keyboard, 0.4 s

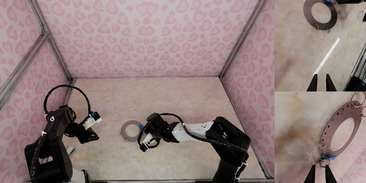R 45 851 412, -42 81 41, -71 -57 41, 18. L -225 769 344, 58 81 6, 58 -36 -73, 16. Camera 879, -1 77 64, 100 1 0

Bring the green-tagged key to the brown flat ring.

R> d4 r12 s4 z2
